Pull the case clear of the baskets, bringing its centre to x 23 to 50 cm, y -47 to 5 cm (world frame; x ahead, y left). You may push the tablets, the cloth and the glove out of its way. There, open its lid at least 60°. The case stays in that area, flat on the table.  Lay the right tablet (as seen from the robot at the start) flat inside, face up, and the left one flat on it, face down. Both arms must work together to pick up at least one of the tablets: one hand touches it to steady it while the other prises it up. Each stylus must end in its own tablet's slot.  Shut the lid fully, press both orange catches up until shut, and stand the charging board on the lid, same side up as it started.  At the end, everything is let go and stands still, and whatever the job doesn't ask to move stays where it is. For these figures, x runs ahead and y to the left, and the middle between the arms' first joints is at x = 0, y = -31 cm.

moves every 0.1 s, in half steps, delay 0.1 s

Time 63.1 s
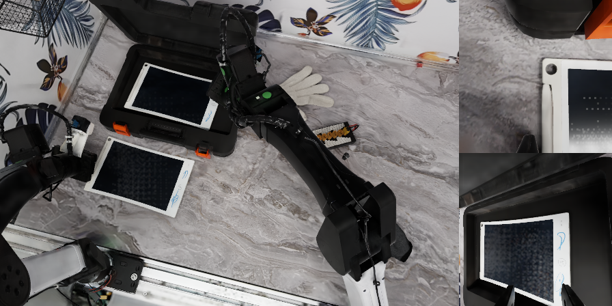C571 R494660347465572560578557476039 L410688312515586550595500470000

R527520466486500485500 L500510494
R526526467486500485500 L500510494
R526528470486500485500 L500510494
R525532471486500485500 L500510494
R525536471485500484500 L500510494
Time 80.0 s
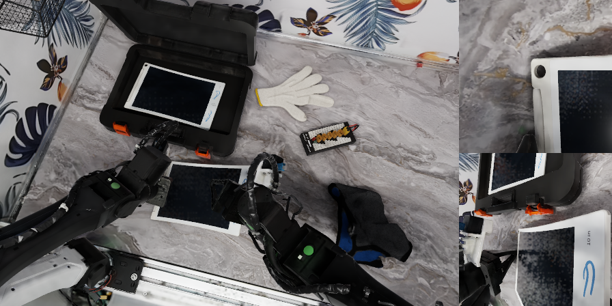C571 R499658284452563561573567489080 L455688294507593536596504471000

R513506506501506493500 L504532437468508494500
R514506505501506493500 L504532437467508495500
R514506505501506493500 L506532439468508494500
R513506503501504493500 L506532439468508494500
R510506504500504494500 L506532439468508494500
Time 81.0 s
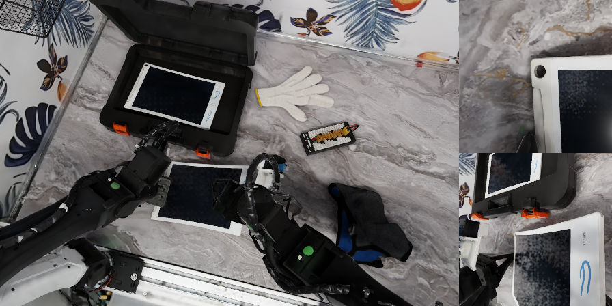C571 R501659285455564562575565487080 L455688294507593536596504471000

L506532439468508494500
R494504489492486503492 L506532439468508494500
R487508478483474504492 L504532437468508494500
R487508475474464512487 L504532437468508494500
R486502474469458518491 L504532437467508495500
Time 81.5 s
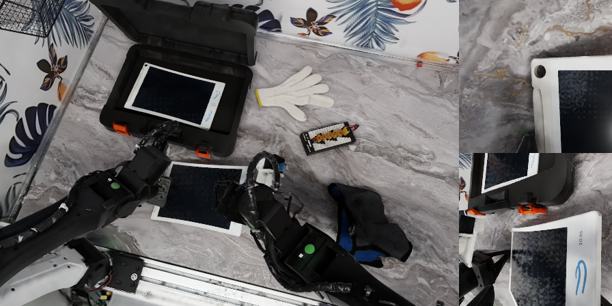C571 R501660284454566560576564487073 L455688294507593536596504471000

R489500477465456522487 L506532439468508494500
R490500475462456522491 L506532439468508494500
R490504478462456522487 L506532439468508494500
R491510476460454521491 L506532439468508494500
R491510471460450524488 L506532439468508494500
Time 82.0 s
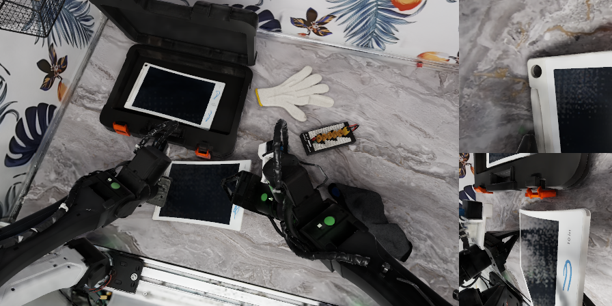C571 R503657285436568536570571489050 L455688294507593536596504471000

R489506467461448530492 L506532439468508494500
R492502464461446532488 L506532439468508494500
R496498462461446535492 L506532439468508494500
R496496468464448535488 L504532437467508495500
R498494469466450536492 L504532437467508495500
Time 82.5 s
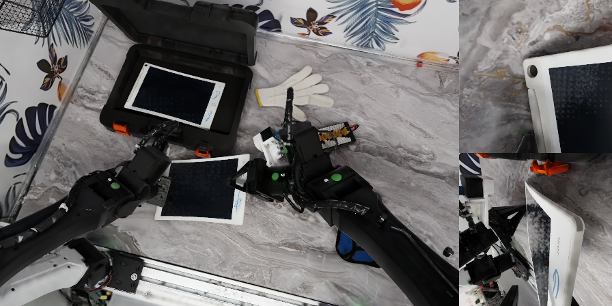C571 R503658286422562506562578491031 L455688294507593536596504471000

R498498477470460532489 L504532437467510495500
R500500484473470527493 L503530436467510495500
R501504487482482521486 L501522445471510496500
R499506492488490516490 L501514453474508496500
R501508490489494512486 L500504463480508496500
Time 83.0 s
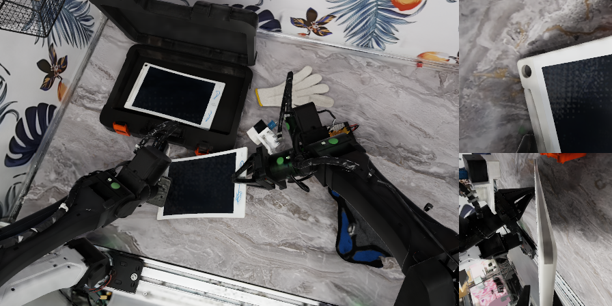C571 R504658289416553488554584494011 L455688294507593536595504470000

R501508490489496512492 L499500470483506495500
R499510489488496511500 L498496477486504498500
R498510487485498511500 L497490482489502498500
R498510487485498511500 L498490485489502498500
R498512487485498511496 L499486492493502496500
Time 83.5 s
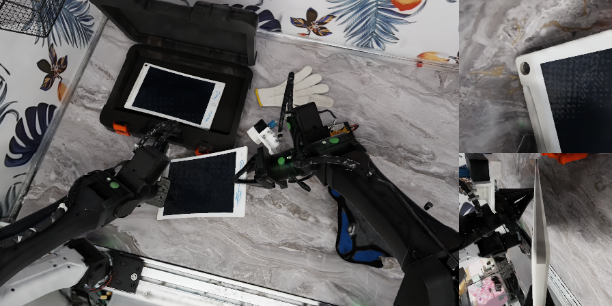C571 R504658289416553487554584496004 L455688293508594534595503469000

R499512486484498510496 L501482498498500496500
R499514486484498510496 L503480505
R499514486484498510496 L504476511504498495500
R500514484484498510496 L504474517507498495500
R500514484484498510496 L504474517507498495500
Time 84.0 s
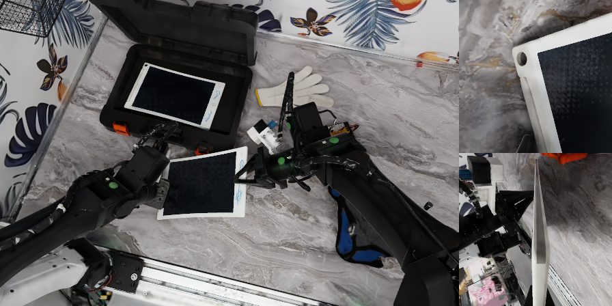C571 R504658289416553487554584496004 L455688292509595531595502468000

R500514484484498510496 L504474517507498495500
R498512485485498508496 L504476517507498495500
R498510485485498505496 L504476517505498497500
R496506486487498502496 L504476517505498497500
R496504483489498501496 L504478517505498497500
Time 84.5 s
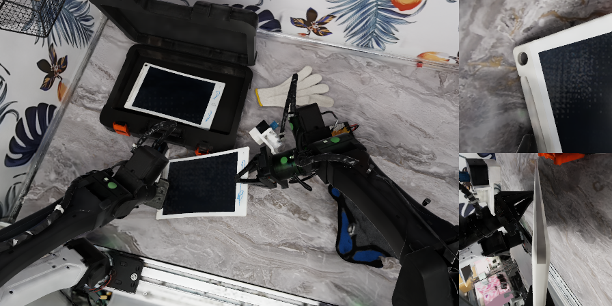C571 R505660289414549486550586493004 L455687292509595531595501468000

R498502485492498501496 L507482517507498495500
R498502487493500499496 L505488512505498497500
R499502492 L499496507
R501500498 L496500505
L496500505
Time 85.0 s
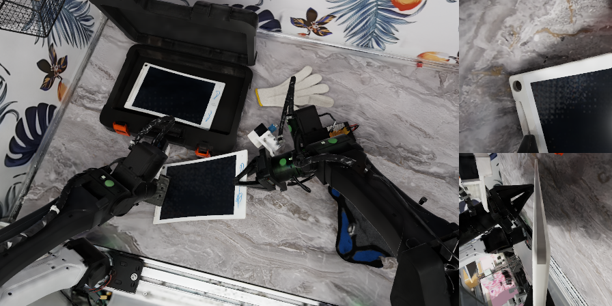C571 R504660288413547484549587490004 L457685293512594533595499468000

L496500505
L497500503
L497500503
L496500502
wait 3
R504502501
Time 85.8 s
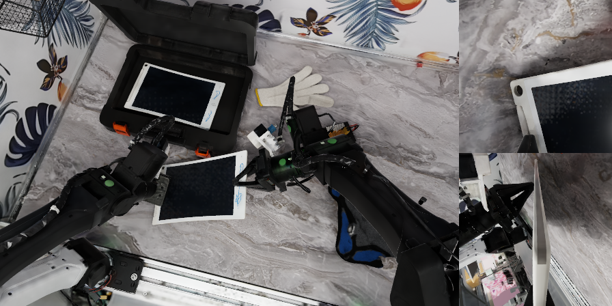C571 R504660287413547483549587490004 L456685294511593534595500469000

R504502501
R504502501
R503502503
R503502503
R503502503
hold
L491502486485504505500
L483502477470506511500
L472486483454502513500
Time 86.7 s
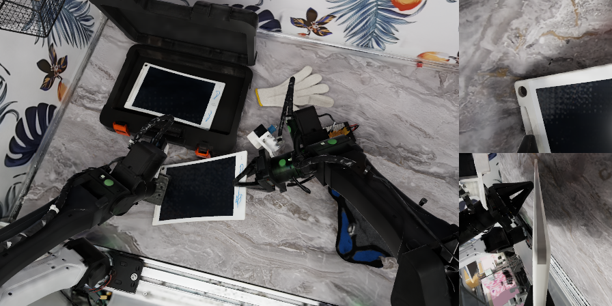C571 R504660287413547483549587490004 L456685294511594534595500470000

R502500501503498500496 L467476489443498517500
R501498498504496501496 L453454496446492514500
R504496495507494501496 L444438494447488512500
R505488488509492505496 L428420488458484506500
R506480481509492508496 L419410483465482504500
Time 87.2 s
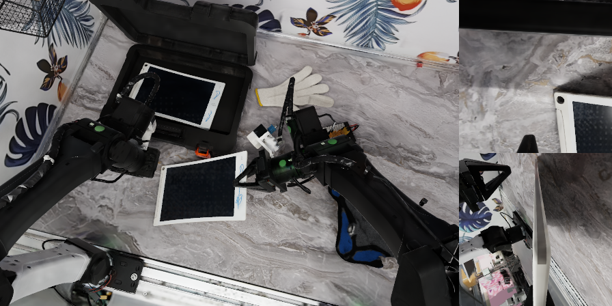C571 R504660287414548483550586492004 L448674302502599513598501481000

R505462476508490512496 L421408484476486497500
R507444474508490518496 L429408491483490493500
R510416479518488529496 L434420511507504480500
R512390484528484538496 L437430527528516471500
R518370497557478550496 L427456516552528465500
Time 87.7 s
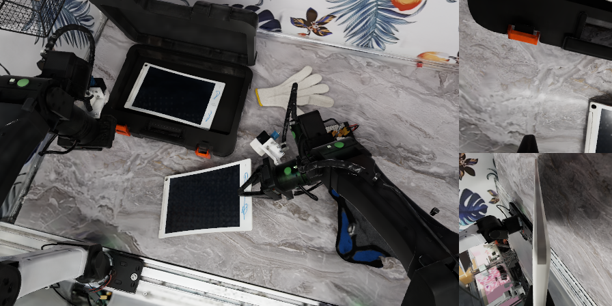C571 R508657281416550480552585494004 L430654309503599514600497497000

R523356507579472559496 L424468511573540463500
R516360543616466553496 L426492494570536466500
R506370572642462544496 L434504490565532469500
R480386608660462526496 L461510495544526474500
R464398633671468511496 L481512494528518480500
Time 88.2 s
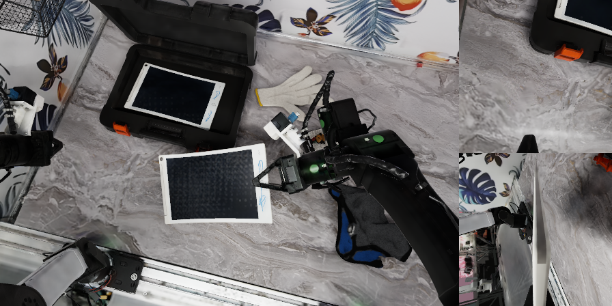C571 R514642285412546490539583540004 L407652305519587545598482493000

R445404648679472499496 L503508500516514485500
R429406654684472493496 L513512501506508487500
R422406650682468489496 L516512500502506489500
R421410651682466486496 L517510502501506490500
R426430642679460481496 L519508503501506490500
